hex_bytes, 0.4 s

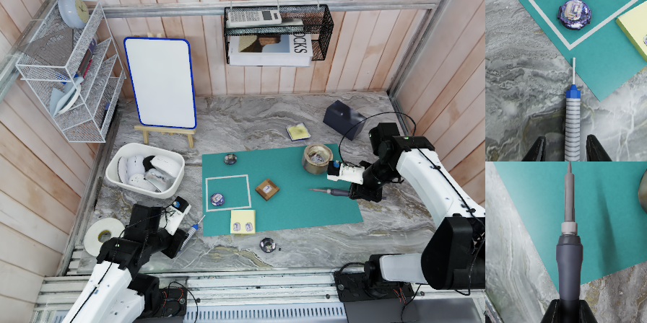R 298 749 391, -22 97 8, 31 0 95, 15. L -199 807 301, 30 82 48, 84 1 -54, 34. Camera 871, -2 83 56, 100 2 0

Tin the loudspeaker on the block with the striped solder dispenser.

800800800800800800FF880F8067F47FC80B8029A9
